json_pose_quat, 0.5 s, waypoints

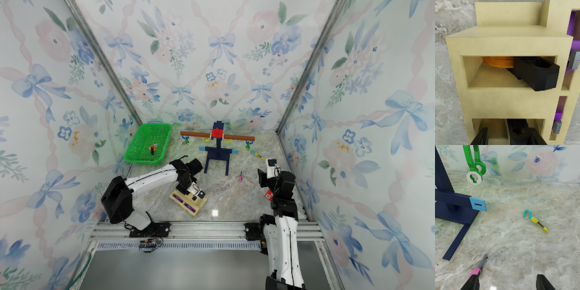R 248 -299 225, 90 15 -42, 17 -99 0, 47. L 192 110 97, 1 0 -100, -83 56 -1, 35. Camera -121 -56 898, 63 0 -78, 0 -100 0
{"right": {"position": [0.248, -0.299, 0.225], "rotation": [0.043, -0.839, -0.071, -0.538], "gripper": 0.047}, "left": {"position": [0.192, 0.110, 0.097], "rotation": [0.004, -0.467, 0.884, -0.001], "gripper": 0.035}}

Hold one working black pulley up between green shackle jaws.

{"right": {"gripper": 0.046}, "left": {"position": [0.192, 0.110, 0.092], "rotation": [0.003, -0.467, 0.884, -0.001], "gripper": 0.023}}
